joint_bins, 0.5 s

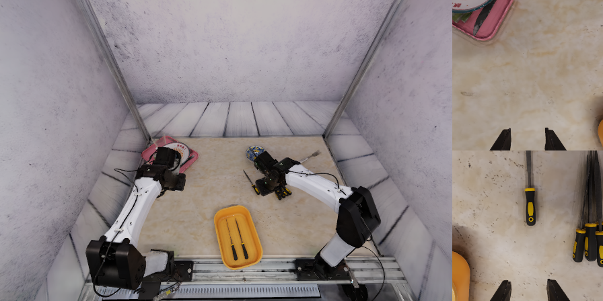R joints 37 96 76 -56 5 13, 298 -107 121, 24 7 -97, 36 -93 2, 28. L joints -6 74 67 -59 0 0, 292 273 187, 40 -5 -91, -11 -99 0, 28. Camera -133 60 888, 66 1 -75, -1 -100 -1

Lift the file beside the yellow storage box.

122 141 124 144 126 120 85 128 128 128 128 128 128 84
